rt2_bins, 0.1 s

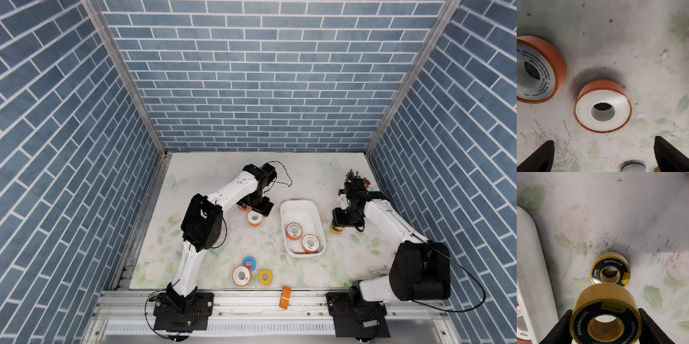R 276 -298 85, 16 2 -99, 0 -100 -2, 55. L 335 56 78, -1 1 -100, -43 -90 0, 92. Camera -115 50 901, 63 -1 -78, 0 -100 1

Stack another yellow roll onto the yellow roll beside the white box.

0 128 128 128 127 128 128 219 128 128 128 128 128 128 0
